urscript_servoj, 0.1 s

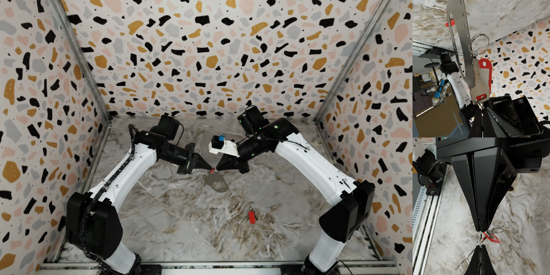R joints 33 104 105 -68 -40 -48, 277 11 252, -11 70 -70, 99 5 -10, 2. L joints -21 92 82 -55 59 -96, 278 51 250, -9 -88 -47, 90 -27 34, 2. Camera -115 75 875, 64 -2 -77, -1 -100 2
servoj([0.5791, 1.8107, 1.8348, -1.1921, -0.7051, -0.8425]) # right
rq_move(250) # right
servoj([-0.3619, 1.6018, 1.4279, -0.9626, 1.0241, -1.6756]) # left
rq_move(249) # left

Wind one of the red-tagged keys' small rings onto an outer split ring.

servoj([0.5620, 1.8054, 1.8368, -1.2051, -0.6976, -0.8490]) # right
rq_move(255) # right
servoj([-0.3513, 1.5914, 1.3568, -0.9646, 0.9373, -1.6625]) # left
rq_move(255) # left
